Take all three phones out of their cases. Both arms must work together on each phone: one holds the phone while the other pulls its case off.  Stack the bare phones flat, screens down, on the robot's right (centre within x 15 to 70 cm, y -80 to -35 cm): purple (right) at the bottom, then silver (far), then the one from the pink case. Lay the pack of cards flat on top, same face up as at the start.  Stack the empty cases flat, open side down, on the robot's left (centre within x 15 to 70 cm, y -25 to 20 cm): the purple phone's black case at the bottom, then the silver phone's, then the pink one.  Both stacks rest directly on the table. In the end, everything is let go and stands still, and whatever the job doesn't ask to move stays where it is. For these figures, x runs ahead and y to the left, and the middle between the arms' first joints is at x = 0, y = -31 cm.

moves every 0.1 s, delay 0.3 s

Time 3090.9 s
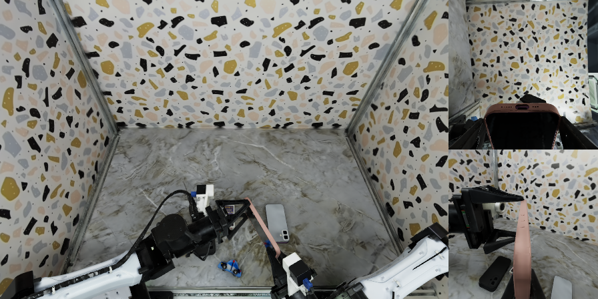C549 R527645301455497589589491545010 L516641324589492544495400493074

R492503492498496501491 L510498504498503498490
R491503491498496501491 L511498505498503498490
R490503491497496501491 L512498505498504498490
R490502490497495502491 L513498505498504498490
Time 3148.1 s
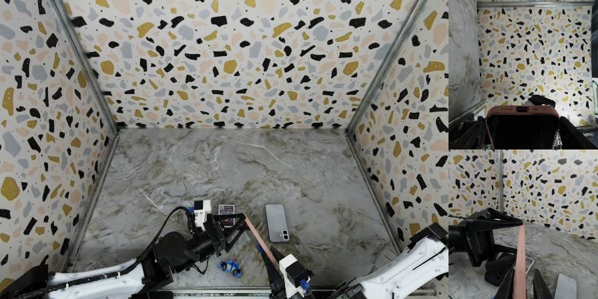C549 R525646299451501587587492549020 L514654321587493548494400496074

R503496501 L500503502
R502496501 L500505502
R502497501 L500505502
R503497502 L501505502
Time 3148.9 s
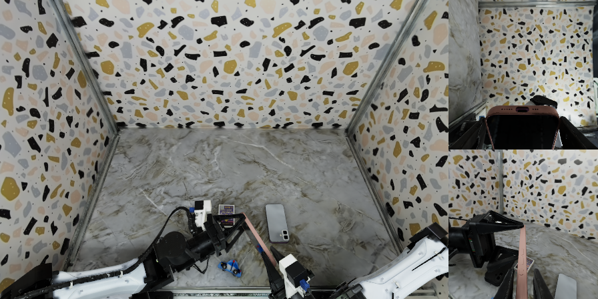C549 R525646299451501587587492549020 L514656322588493548494400496074

R503497502
R503496502
R503496501502502501479
R502496501502502501479
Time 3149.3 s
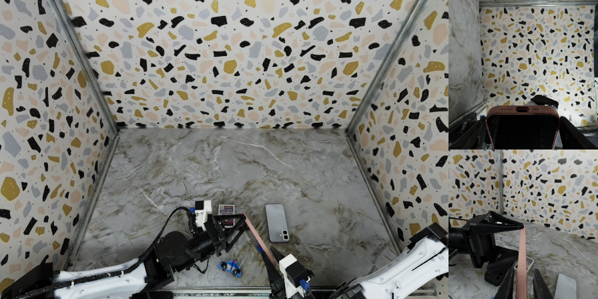C549 R525646299451501587587492549021 L514656322588493548495400496074

R503496502502502501492
R503496502502502502493
R503496501502502502493
R503496501502502502493
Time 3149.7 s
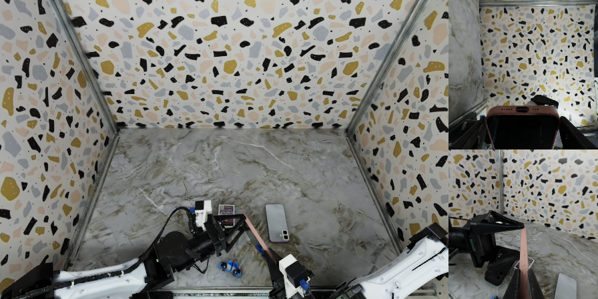C549 R525646299451501587587491549008 L514656322588493547494400496074

R503496502502502502493
R503496502502502502493
R503496502502502502493
R503496502502502502493
R503497502502502502493
R503497502502502502493
R503498502502502502493
R503498502501502502493
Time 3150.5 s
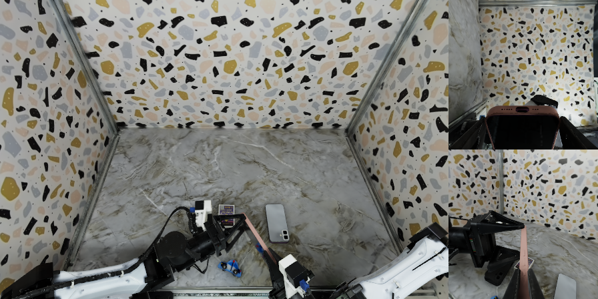C549 R525646299451501587587491549009 L514656322588493547494400496074

R503498502501502502493
R503498502501502502493
R503498502501502502493
R503498502501502502493
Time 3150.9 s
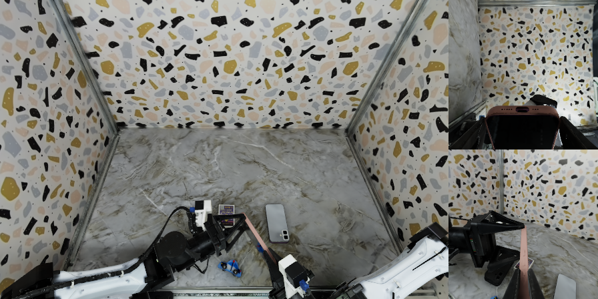C549 R525646299451501587587491549008 L514656322588493547494400496074

R503497502502502502493
R503497501
R503497502 L506498503500502500490
R503496502502502501493 L512496507501504500490
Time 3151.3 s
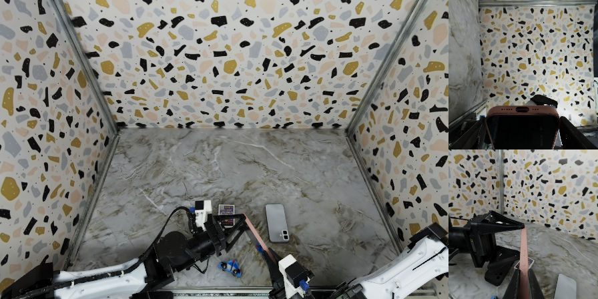C549 R525646299451501587587491549009 L514656322588493547494400496074

R503496502502502501493 L517494512501505499490
R502495501 L521491513501506499490
R500496499 L523491513501507498490
R497499497 L523495513500506499490
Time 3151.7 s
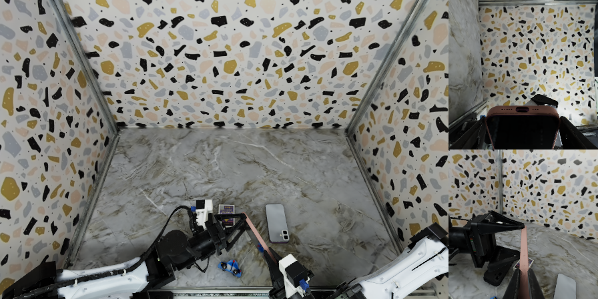C549 R526647300452500588587491548009 L515656323588493546494400495074

R494502494497497501493 L518498509500504500490
R491502491497496502493 L518498509500504501490
R489503489497495502493 L519498509500504502490
R489503489497495503493 L521497511500504502490
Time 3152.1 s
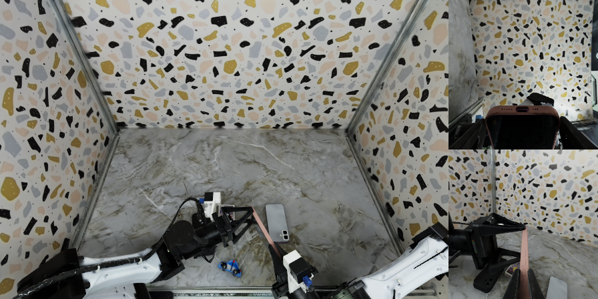C549 R529645303457497590590489543009 L520654326591489541491401494074

R488502487496495503493 L519498508500503502490
R486503486496494504492 L517499507500503502490
R486503485496494504492 L518499508500502502490
R485503485496494504492 L520498509500503503490
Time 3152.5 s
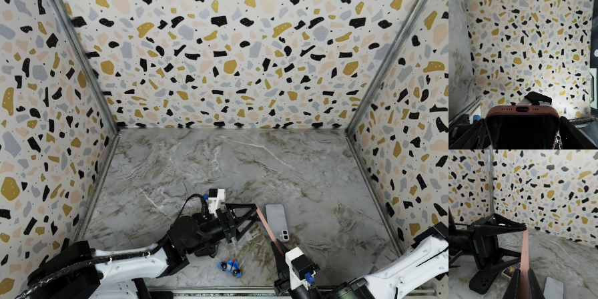C549 R530644304458497591590488542009 L523654328592488538489401494074

R485503485496494504492 L521498509500503503490
R484503484496493504492 L521498509500503503490
R484504482496492504492 L519499507500502503490
R483504481496492504492 L518499505499502503490
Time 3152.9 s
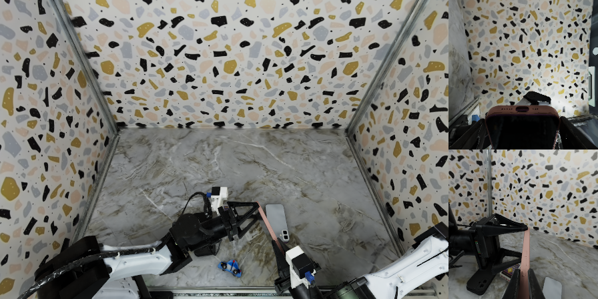C549 R531644305459497591591487540009 L524654329592486536488401494074

R482504481496492504492 L516499505499501504490
R482504481496492504492 L516500505499501504490
R482504481496492504492 L516499505499501504490
R482504481496492504492 L516499505499501504490
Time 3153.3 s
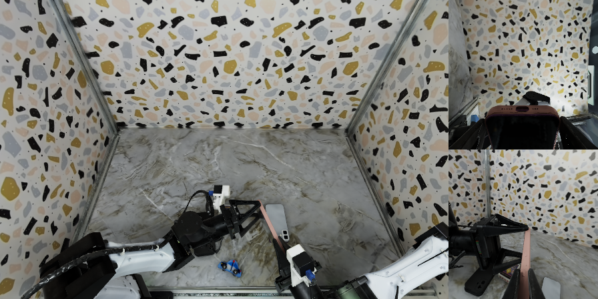C549 R531644305460497591591488540009 L525654330593486535487401494074

R482504481496492504492 L516499505499501504490
R482504481496492504492 L516499505499501504490
R482505481496492504492 L516500505499501504490
R482505480496492504492 L516500505499501504490
R482505480496492504492 L516500505499501504490
R482505481496492504492 L516500505499501504490
R482505481496492504492 L516500505499501504490
R482505481496492504492 L518499506500502504490
R482505481496492504492 L521499507500502504490
R482505480496492504492 L522499508500503504490
R481506480496492504492 L521500507500503504490
R480506479496491504492 L519500505500502504490
R480507478496491504492 L518501505500501504490
R480507478496491504492 L518501505500501504490
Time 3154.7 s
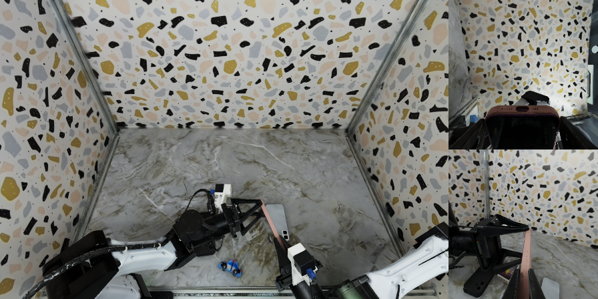C549 R532643306460497592591488539009 L526653331593485534487401494074

R480507478496491504492 L518501505500501504490
R480507478496491504492 L518501504500501505490
R480507478496491504492 L517501504500501505490
R480507478496491504492 L517501504500501505490
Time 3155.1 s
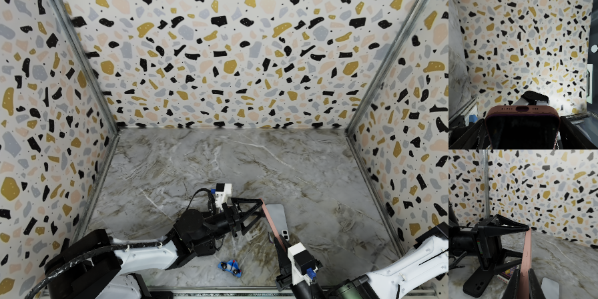C549 R532643306460497592591488539010 L527653331593485533486401494074

R480507478496491504492 L517501505500501505490
R480507478496491504492 L517501504500501505490
R480507478496491504492 L517501504500501505490
R480507478496491504492 L517501505500501505490
R480507478496491504492 L517501505500501505490
R480507478496491504492 L520501506500502505490
R480507478496491504491 L523500507500503505490
R480507478496491504491 L525500508500504505490
R479508478496491503491 L525501508500504505490
R478508477496491503491 L522501506500503505490
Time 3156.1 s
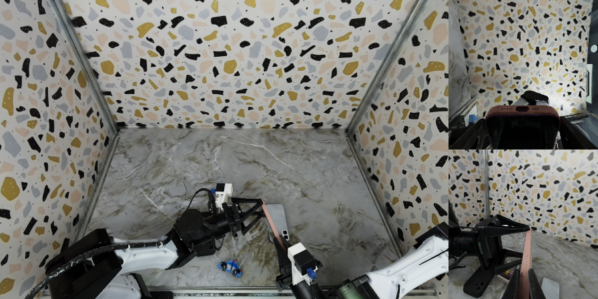C549 R532643306461497592591488539010 L527653331593485532486401494074

R478509476496490503491 L521502505500502505490
R478509476496490503491 L520502505500502505490
R477509476496490503491 L520502505500502505490
R478509476496490502491 L519502504500502505490
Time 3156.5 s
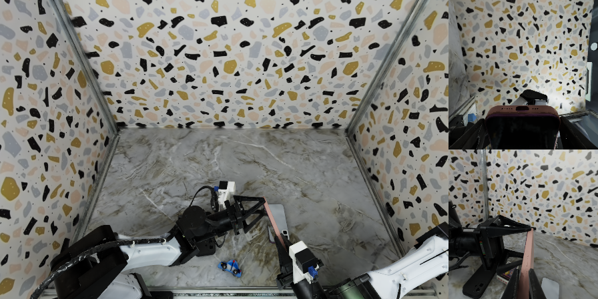C549 R532643307461497592592489538010 L528652332594484530485401494074

R478509476496490502491 L519502504500501505490
R477509476496490502491 L519502504500501505490
R477509476496490502491 L519502505500501505490
R478509476496490502491 L519502505500501505490
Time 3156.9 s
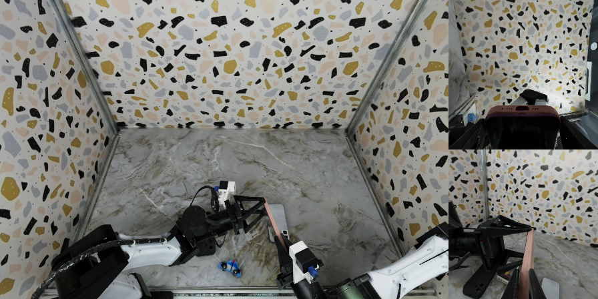C549 R532643307461497592592489538010 L529652332594484530485401494074

R478509476496490502491 L519502505500501505490
R478508476497490502491 L519502504500501505490
R477508476497490502491 L519501504500501505490
R477508476497490502491 L519502504500501505490
R477508476497490502491 L519501504500501505490
R477508476497490502491 L520500505502502501490
R477508476497490502491 L520497505503503498490
R477508476497490502490 L520497504503503498490
R477508476497490502490 L518497504503502500490
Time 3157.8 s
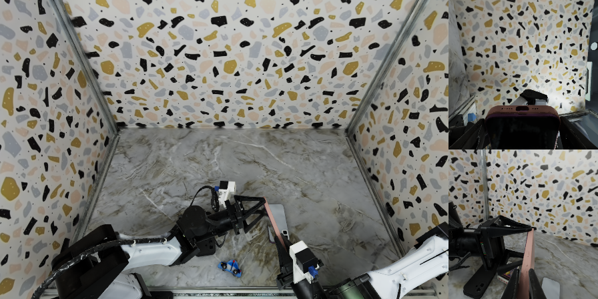C549 R532643307461497592592490538011 L529653332594484530485401494074

R477508476496490502490 L517497504502501502490
R477508476496490503490 L517498504502501502490
R477508476496490503490 L517498504502501503490
R477508476496490503490 L517498504502501503490
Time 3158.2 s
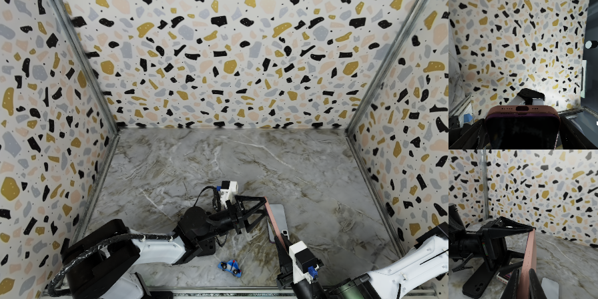C549 R532643307461497592592489538011 L530653332594480528481402494074

R477508476496490503490 L516498504502501503490
R477508476496490503490 L516498504502501503490
R477508476496490503490 L516498504502501503490
R477508476496490503490 L517498504502501503490
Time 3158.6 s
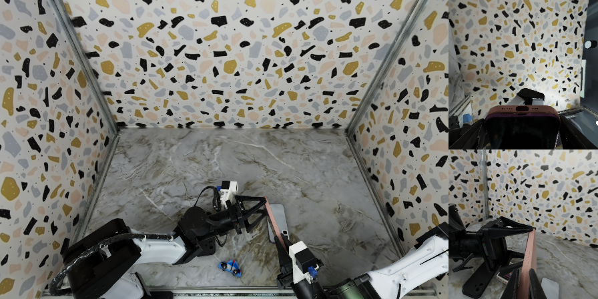C549 R532643307461497592592489538011 L530653332594480528480402494074

R478508476496490503490 L517498504502501503490
R478508476496490503490 L516498504502501503490
R478508476496490503490 L516497504502501503490
R478508476496490503490 L518497504503503500490
R478508476496490503490 L519495505504504498490
R478508476496490503490 L519495505504504498490
R478508476496490503490 L518495505504503500490
R478508476496490504490 L516495505503502501490
R478508476496490504490 L516495505503501502490
R478508476496490504490 L516495505503501502490
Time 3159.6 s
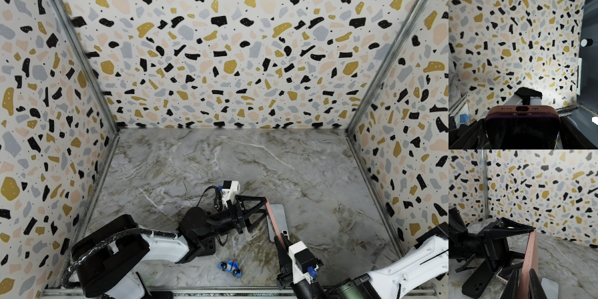C549 R532643307461497592592488538012 L530653332594476525477403494074

R478508476496490504490 L516495505503501502490
R478508476496490504490 L516495505503501502490
R478508476496490504490 L516495505503501502490
R478508476496490504490 L516495505503501502490
R478508476496490504490 L516495505503500502490
R478508477496490504490 L516495505503500502490
R478508477496490504490 L516496505503500502490
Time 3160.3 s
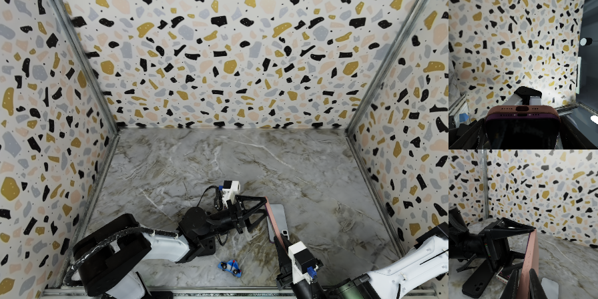C549 R532643306461497592592488538012 L530653332594476525477403494074

R479509477496490504490 L516496505503500502490
R479509477496490504490 L516496505503500502490
R479509477496490504490 L517496505503500502490
R479509477496490504490 L517497505503500502490
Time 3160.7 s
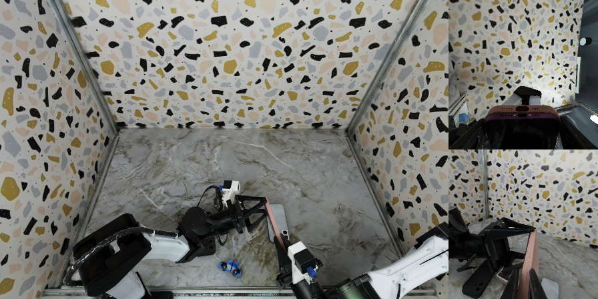C549 R532643306461497592592488538012 L530652332594475524476403494074

R480509477496490504490 L517497505503500502490
R480510477496490504490 L517497506503500503490
R480509477496490504490 L517497505503500503490
R480509477496490504490 L517497505503500503490
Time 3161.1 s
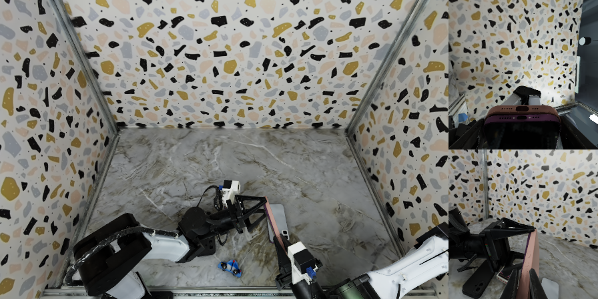C549 R532643306461497592592488538012 L530652332594475524476403493074

R480509477496490504490 L510499502501497506490
R480509477496490504490 L504500500500495508490
R480509477496490504490 L500502498499494510490
R481511478497490502490 L501503499500494508490
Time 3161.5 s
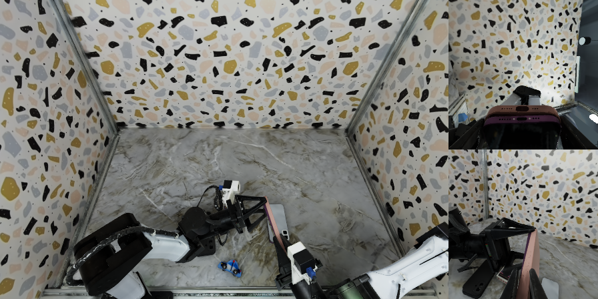C549 R532643306461497592592488538012 L530652332594475524476403494074

R482511480498491500490 L501504500500494508490
R483512482499492499490 L501505501501494507490
R484513482499492498490 L499506500501493508490
R485513483500493497490 L498507500501493508490
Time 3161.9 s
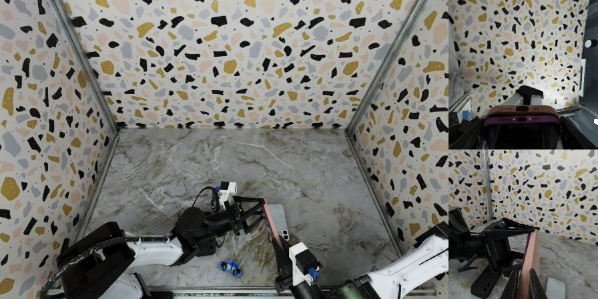C549 R531642305460497591591494540012 L528652331594480526481402495074

R485513484500493496490 L497507501501493508490
R486513486500494495490 L497508501501493508490
R487513487501494495490 L499507502501494507490
R488512487501494494490 L501507503501495506490
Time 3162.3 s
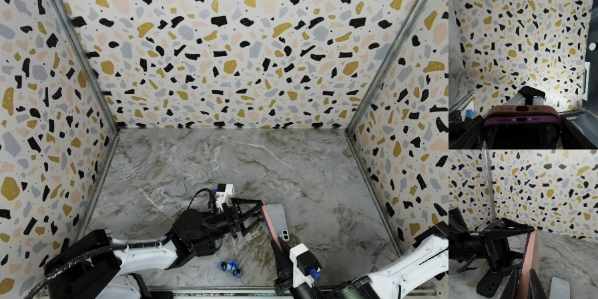C549 R530642304458497591591497542012 L527652329594484529484401496074

R489512487501494494490 L503507504501497505490
R489512488501494494490 L504507504501497505490
R489512488501494494490 L504507504501497505490
R489512488501494494490 L504507504501497505490
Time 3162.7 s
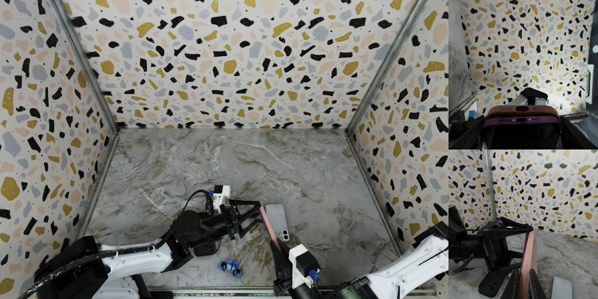C549 R529642303458497591591498542012 L525652329594487532487401496074

R489512488501494494490 L504507504501497505490
R489512488501494494490 L504507504501497505490
R489512488501494494490 L504507504501497505490
R489512488501494494490 L504507504501497505490
R489512488501494494490 L504507504501497505490
R489512488501494494490 L504507504501497505490
R489512488501494494490 L504507504501498505490
R489512488501494494490 L504507504501498505490
R489512487500494496514 L501508502500497507490
R489512487499494498507 L498509500499497509490
R489512488499494499500 L495509498498497510490
R493510494499497500500 L492509499497496510490
R494509496498497500500 L492508499496496510490
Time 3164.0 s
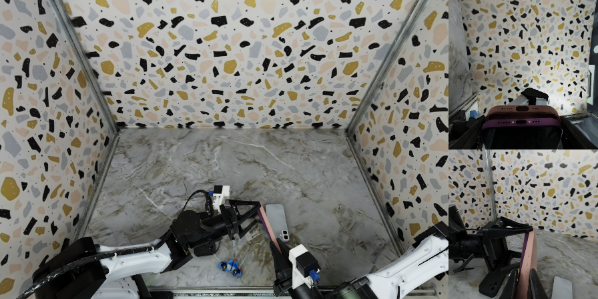C549 R529642303457497590590499543017 L525652328594488532489401496074

R496509497499498500500 L492508498496497510490
R496509497500498497500 L495507498497498508490
R497509498499498499500 L498505498497499510490
R498508498498499502500 L499502499496500512490
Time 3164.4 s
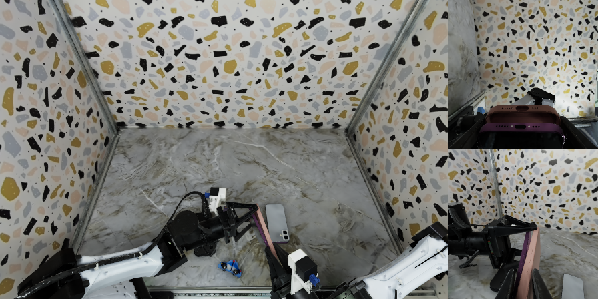C549 R527643301454497589589505546019 L522654327594496535496400499074

R498508498497499504500 L499497498495500513490
R498508498496499505500 L498493497496500513490
R498508499496499506500 L497495496495500514490
R498508499496499506500 L496501496494500516490
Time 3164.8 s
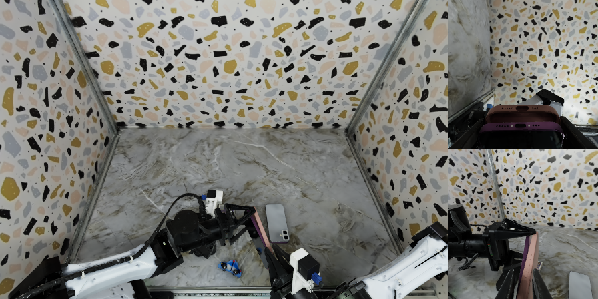C549 R527643300454498589588513546019 L520657326593507536506400505074

R498508499495499507500 L496502495493500516490
R499507499495499507500 L496502495493500516490
R499507499497499503500 L497501495496501512490
R499506499 L498500496498501508490
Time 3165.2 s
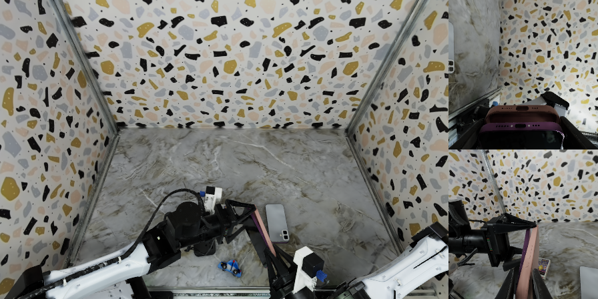C549 R527643300454497589585526545019 L519654326591519536516402510074

R499507499501499496500 L499500496500501505490
R499506499502499494500 L500499497500501503490
R499506499502499493500 L501497497501501503490
R499506499503499493500 L501496497
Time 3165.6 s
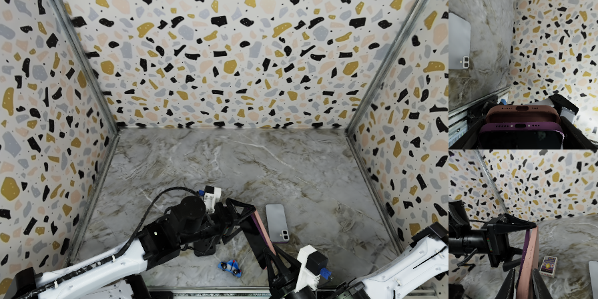C549 R527643300454497589582537543019 L518655325589529535526405515074

R498505499502499493500 L501494498
R498504499502499495500 L501494500
R498502499501499497500 L501496500
R498500499 L501497500
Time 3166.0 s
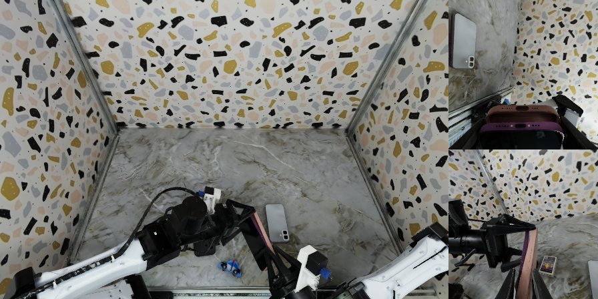C549 R527644301454497589583535544019 L518656325588532535529405516074

R498499499 L501498500
R498499499 L501497500
R498499499 L501498500
R498499499 L501498500
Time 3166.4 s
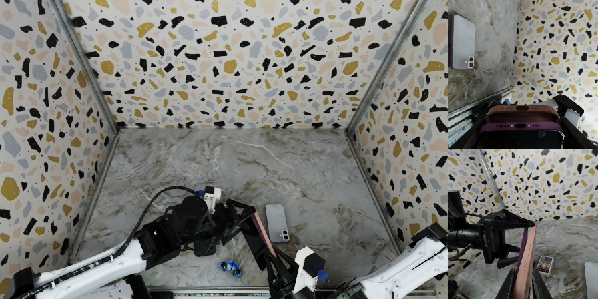C549 R527645300454497589584531544019 L518655325588533535529406515074

R498499499
R498499499
hold
hold
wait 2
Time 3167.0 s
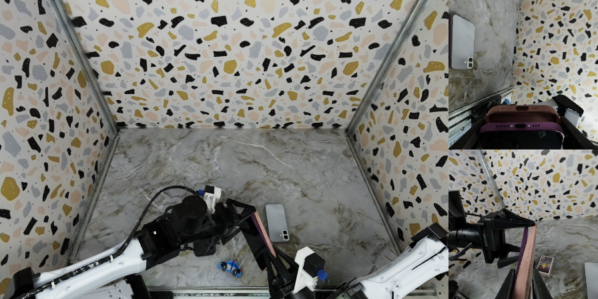C549 R527645300454497589584531544019 L518655325588532535529405514074

hold
hold
R499501499499499499522
R499501499499499499522
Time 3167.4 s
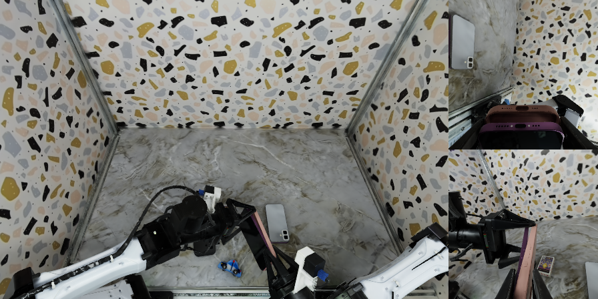C549 R527645300454497589584532544019 L518655325588532535529405514074

R499501499499499499512
hold
R500502500
R499502500
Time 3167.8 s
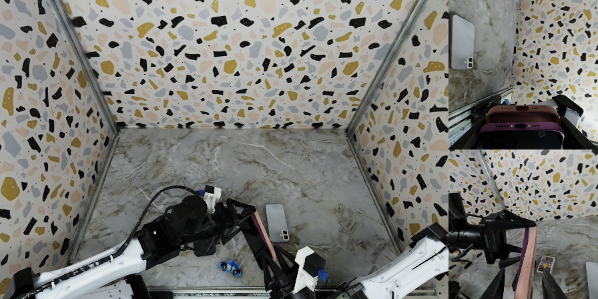C549 R527645300454497589584532544039 L518655325588532535529405514074

R499502499 L497501507
R499502499 L493501513
R499502499 L491500519
R499502499 L489499521
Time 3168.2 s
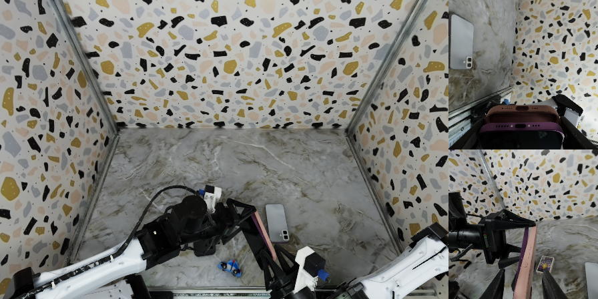C549 R527645300454497589584532544039 L518655325588532535529405514074

R498502499 L490498519
R498502499 L490499517501503500490
R498502499 L490494511502509499490
R498501499 L489489506503514499490
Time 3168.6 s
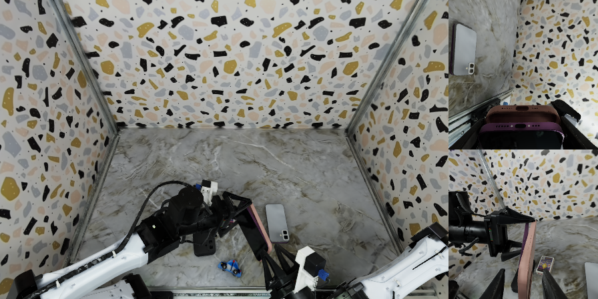C549 R527645300454497589584531544039 L515655331587532536528405516074

R498501499 L490485498503519499490
R498501499 L492487491503521499490
R499502499 L493494486501521501490
R499502499 L495504485498517502490
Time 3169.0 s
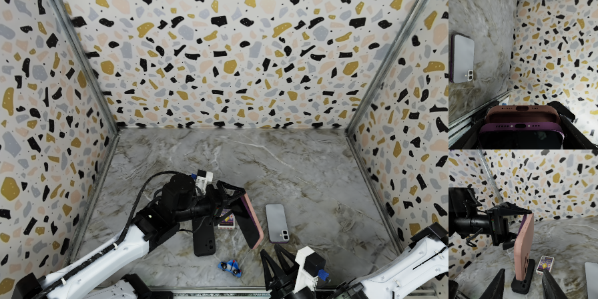C549 R527645300454497589584532544039 L511651338590529533526404513074

R498502499 L495507486497514503490
R498502499 L495507487496513503490
R498502499 L493505489496512503490
R499502499 L493504491497512503490
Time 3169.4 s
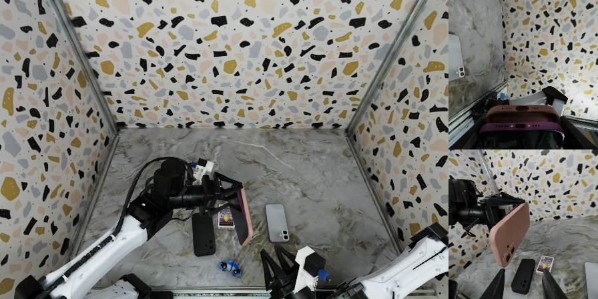C549 R527645300454497589584532544039 L510645337595524520524403504074

L492504490496512503490
L493507490495510503490
L495510489494507503490
L496513489494505503490
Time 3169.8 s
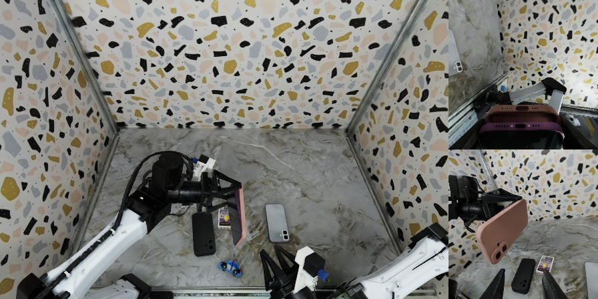C549 R527645300454498589584531544039 L509643337596524512524403499074

L496513491494504503490
L496513492494503503490
L496513493493502503490
L497512494494502503490
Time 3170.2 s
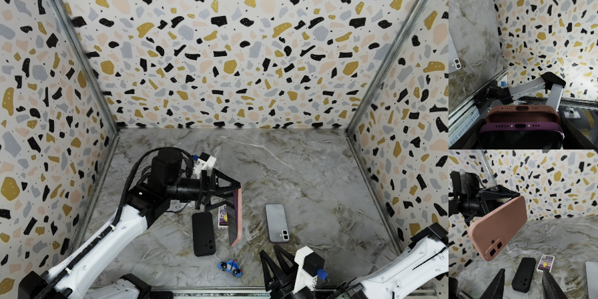C549 R526645300453498588584531545039 L508641336597523507524403497074

L497511496495501503490
L498509497496501502490
L499506499497500501490
L500504499
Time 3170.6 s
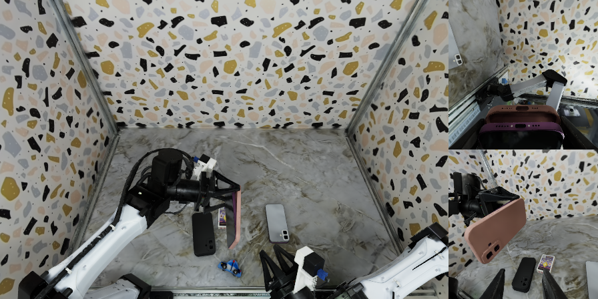C549 R526645300453499588584532545039 L508643334597525504525403499074

L500503500
L500504500
L500503500
L500503500
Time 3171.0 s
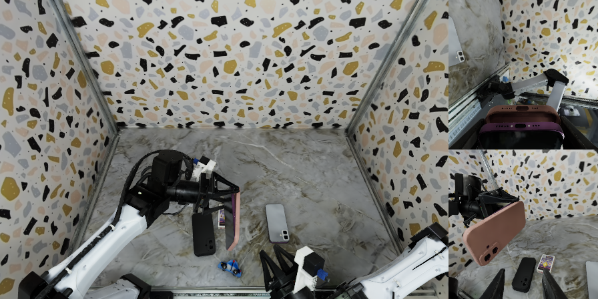C549 R526645300453499588584532545039 L507644334597526503526403501074

L500503500
hold
hold
hold
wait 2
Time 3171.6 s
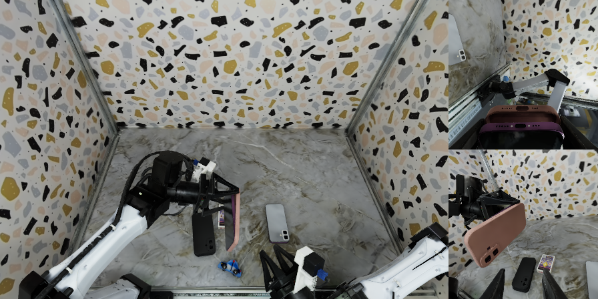C549 R526645300453499588584532545039 L507645334596527503526404502074

hold
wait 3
R498500503495495504540
R496500506490490508540
R495502509487485512534
